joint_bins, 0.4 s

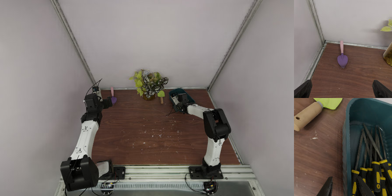R joints 13 114 72 -7 5 -19, 501 -196 57, 65 8 -75, 41 -87 27, 39. L joints 8 71 59 -13 0 0, 400 365 275, 89 13 -44, 14 -99 0, 93. Camera -126 50 897, 65 1 -76, 0 -100 -2

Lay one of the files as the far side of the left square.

128 128 128 129 128 128 104 128 128 128 128 128 128 255
